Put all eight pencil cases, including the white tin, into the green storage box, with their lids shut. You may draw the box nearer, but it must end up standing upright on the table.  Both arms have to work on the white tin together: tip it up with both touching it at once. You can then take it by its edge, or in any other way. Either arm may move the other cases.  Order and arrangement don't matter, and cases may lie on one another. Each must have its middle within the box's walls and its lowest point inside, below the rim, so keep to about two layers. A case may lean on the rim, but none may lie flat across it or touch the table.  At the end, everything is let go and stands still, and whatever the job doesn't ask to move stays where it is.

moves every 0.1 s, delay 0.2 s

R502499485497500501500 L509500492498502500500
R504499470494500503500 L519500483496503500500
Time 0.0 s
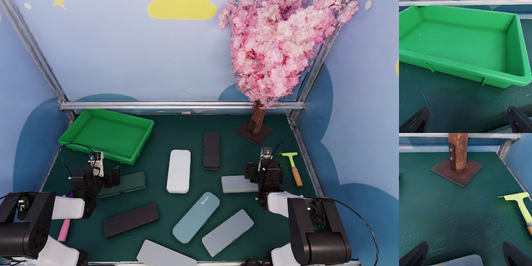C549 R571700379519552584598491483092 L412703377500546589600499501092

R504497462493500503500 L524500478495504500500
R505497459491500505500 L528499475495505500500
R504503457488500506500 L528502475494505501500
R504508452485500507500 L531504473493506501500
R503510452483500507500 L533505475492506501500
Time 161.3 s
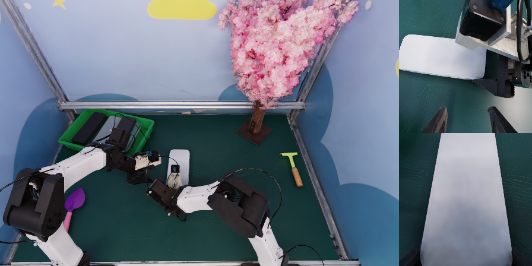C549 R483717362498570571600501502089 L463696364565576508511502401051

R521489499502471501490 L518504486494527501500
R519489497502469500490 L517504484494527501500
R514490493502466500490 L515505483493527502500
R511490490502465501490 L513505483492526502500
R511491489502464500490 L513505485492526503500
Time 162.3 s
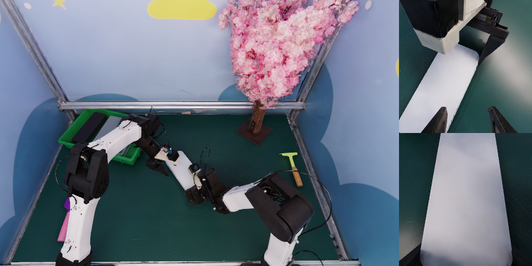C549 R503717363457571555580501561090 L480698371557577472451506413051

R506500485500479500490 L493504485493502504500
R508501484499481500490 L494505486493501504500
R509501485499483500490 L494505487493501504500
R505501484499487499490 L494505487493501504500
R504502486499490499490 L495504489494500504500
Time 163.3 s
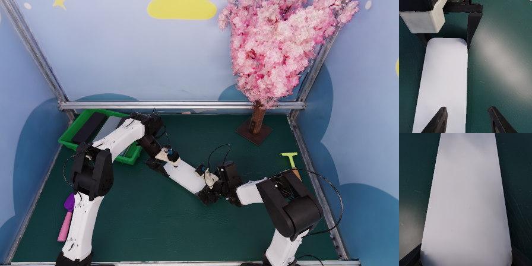C549 R509717363441570541557499582090 L480699369554577466446501416051

R503502492498497499490
R502502492498498499490
R502503492498498499490
R502503492498498499490
R502503492498499499490
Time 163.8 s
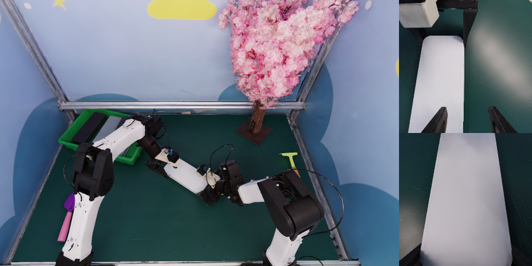C549 R511717363441569540555499583090 L480699368554577465445500416051

R501502493 L501499502
R501503493 L501498502
R501503494 L501499502
R501502495 L501499502
R501502497 L501499502
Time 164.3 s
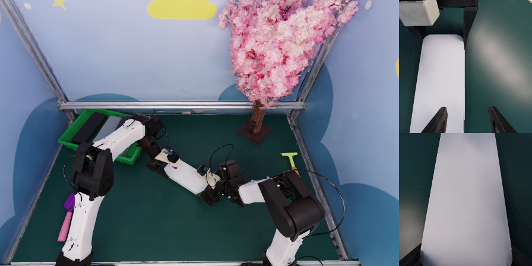C549 R511717362441570539555499584090 L479699368554577465445500416051

R501502498 L501499502
R500502499 L501499501
R501502499
R501502499
R501502500
R501502499
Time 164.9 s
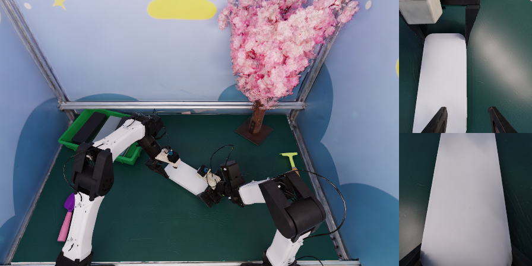C549 R511717361440570539554499584090 L480699368554577465445501416051

R501502500
R501502500
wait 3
L510509497502501499500
L520520493504501498500
L523523492504501497500
L514525496502500498500
L502522505501499499500
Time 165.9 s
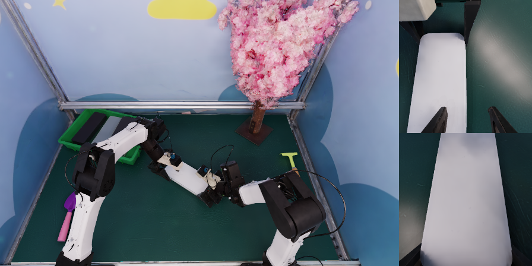C549 R511717361440570539555500584090 L482705366553577464444500417051

L496517507
L494516504
L494515501
L495514500
L495512501
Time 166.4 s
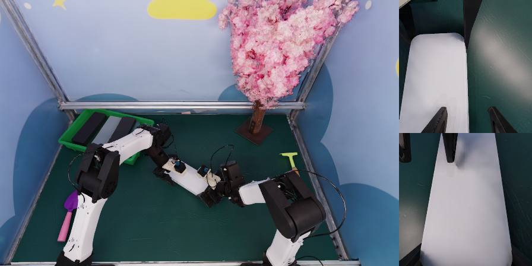C549 R511717361440570539555500584090 L486710365553577465443503418051

L495511501
L495511501
L495511500
L495509500
L497505500
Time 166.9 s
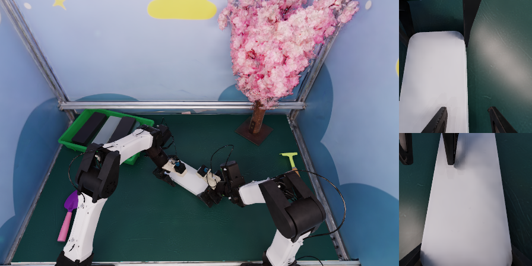C549 R511717361440570539555500584090 L485711365553577465443502418051

R499500494492498503490 L500502503503500498500
R499498489485497506490 L503500506507500496500
R499495491480498511490 L504494508511500493500
R500493491474499516490 L504489510515501493500
R499492491471500519490 L504488511516501494500
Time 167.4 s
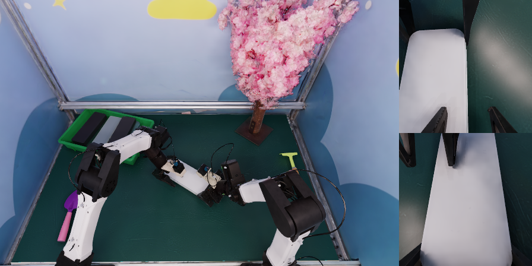C549 R511717362440571537554502584090 L485712365557575465445503417051

R499491492469501520490 L503487512516500494500
R499492492469501519490 L504487512515500495500
R500492493469501519490 L504487512515500495500
R500492493469501518490 L504487512514500495500
R501493493470500517490 L504487511514499495500
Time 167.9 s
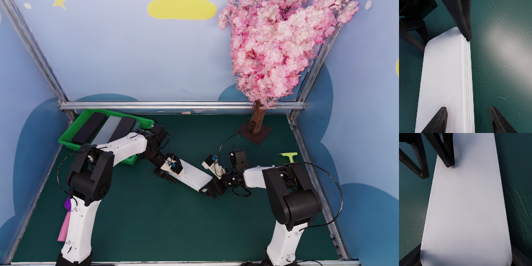C549 R513713364426565516549536579090 L487708368565572477446523419051

R501492493470500517490 L505486511514499495500
R502491493471501517490 L505485510513499495500
R502489493471501517490 L505483510512499495500
R503486494471501517490 L506480509511499495500
R502485499476500514490 L505479508510499495500
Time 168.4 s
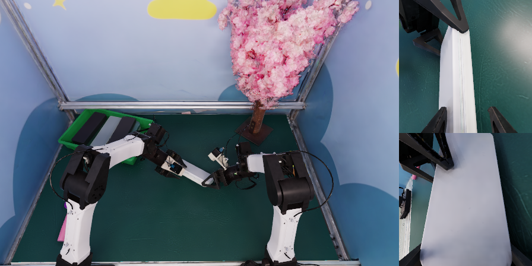C549 R514710366414551498539567563090 L490706373572569489449541424051

R501485504481499511490 L505479506509499495500
R500487503488499507490 L506480506504499498466
R499489501493500504490 L508481506500499501466
R500491501497501503490 L507482505499499502482
R502493505 L506487507500500501491
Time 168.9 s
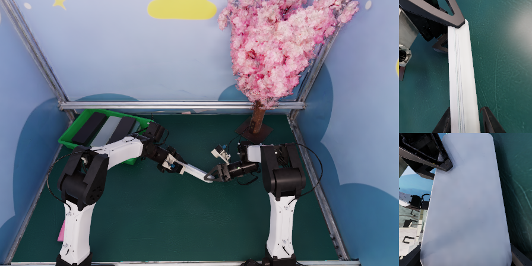C549 R514708367408537486528585545090 L492703377576565496452551429031

R502494506502501500514 L506488508503500500491
R502494507503501500500 L506487508504500500491
R501493507503501500500 L505487507504499500490
R500494507504501500500 L505486507504500499490
R500494506504501501500 L506486507504500499490
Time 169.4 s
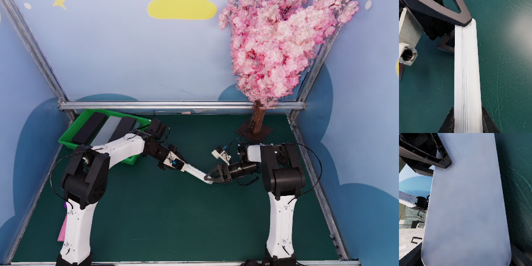C549 R515707366408535485527588540091 L492702377574567494451548427027

R500493506504500501500 L506486507504500499490
R504493500504499501500 L502486506504501499490
R507493495504499501500 L497489503
R507495491502498501500 L496491500500502499490
R508496490 L495491502
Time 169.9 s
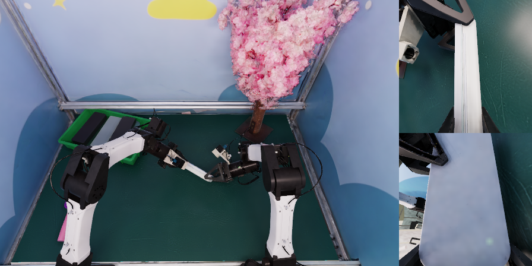C549 R515707367408536486528587541091 L493701379573568496451548427026

R508496489501499501500 L494490505501501498490
R508496490 L493492507501501497490
R507496489 L493494506501501497490
R506495489 L494494506501501497490
R506495488500500501500 L495494506501501497490
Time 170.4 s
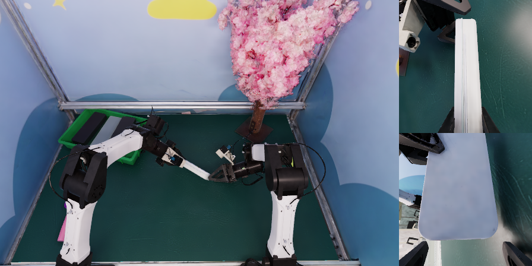C549 R519707366408537487528586543091 L490699381573569496451548427026

R504495489 L497494504501501497490
R501495490 L499495502501502497490
R498494493 L500495500500502497490
R497495493 L501495500500502497490
R497495493 L501495500500502496490
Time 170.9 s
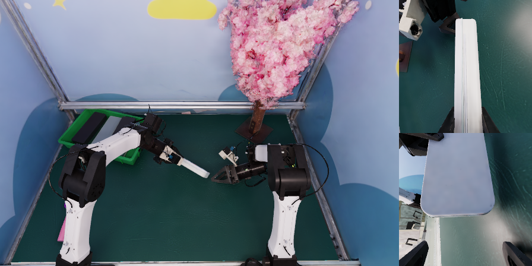C549 R522707365408537488529586543091 L488699382572569497451548428026

R498495493 L501495500500502496490
R498495494 L501496500500501497490
R498496496 L502497500
R498497497 L502497499
R499498499 L502498500
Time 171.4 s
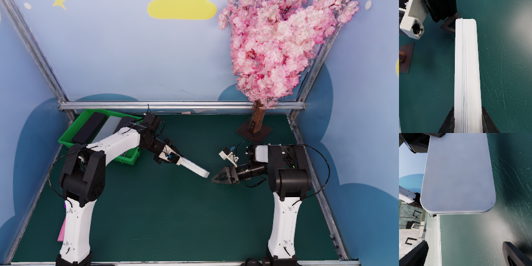C549 R522706364408537488529585543091 L488698383574568496451549428026

hold
hold
hold
hold
hold
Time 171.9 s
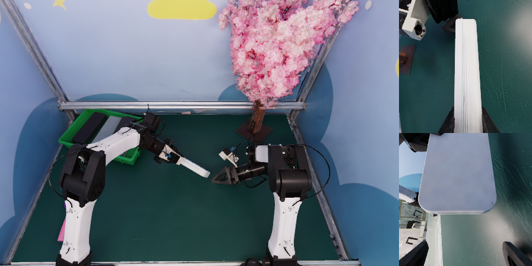C549 R522706363408537487529586543091 L488697382574567496451550428026

hold
hold
hold
R503500499504500497500 L498485500499498500490
R506499498509500494500 L496470500498496501490
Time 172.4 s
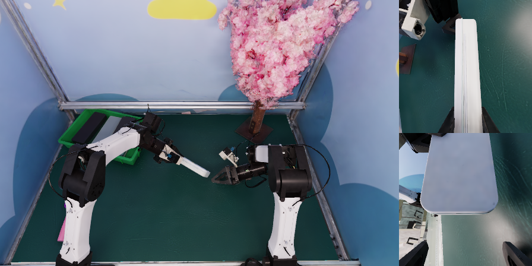C549 R522706363408536488528586543091 L488697383574567496451550428026

R507498498511500492500 L495465499498496501490
R509498496515499488500 L485463505496488502490
R512500495518500485500 L474464510495480503490
R513502490519500482500 L467463514495474504490
R514502490520500481500 L464464516495471504490
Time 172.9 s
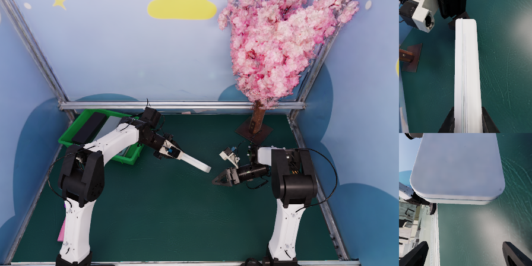C549 R523703360409541491531580552091 L488691384575566498455548424026

R514502492521501481500 L465471513494470504490
R514504492521501481500 L467478512492469505490
R514504493521501481500 L467481513492468504490
R515503495521501480500 L467479514493468504490
R515502495521501480500 L466477515494468502490
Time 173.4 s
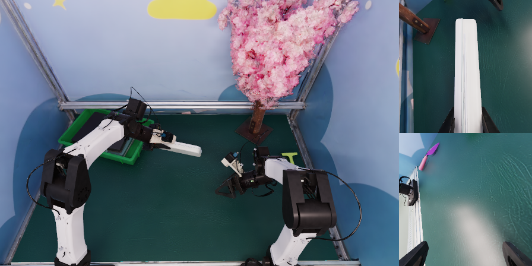C549 R527700352418557503542558569091 L477680390571569515481539410026

R515501494521501480500 L465475517495468502490
R516501494521502480500 L465477517496468501490
R517501495521502480500 L465478517496468501490
R517500495520502481500 L465479517497468500490
R517499496520503481500 L465480517497468499490
